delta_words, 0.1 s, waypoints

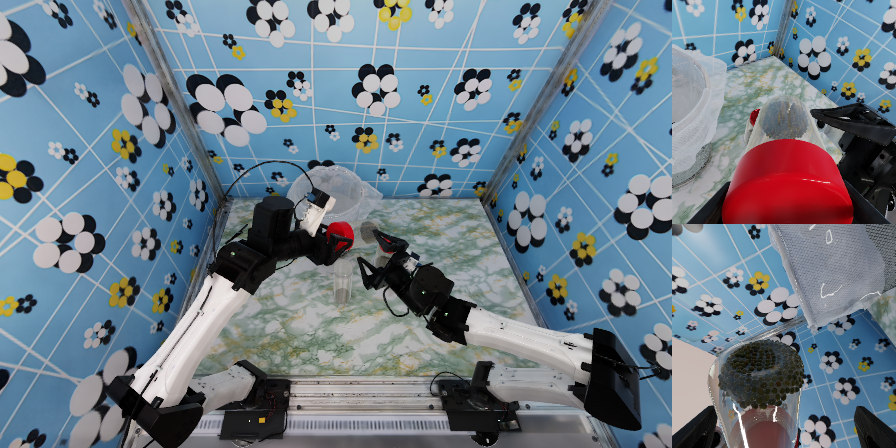R 81 570 391, -58 0 81, -35 90 -25, 92. L 3 511 383, 76 43 49, 63 -29 -72, 69. Camera 881, 0 77 64, 100 0 0

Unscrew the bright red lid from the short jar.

R left 18 up 18 away 21 tipaway 1 ccw 1 tipleft 2 L right 0 tipaway 0 close 41
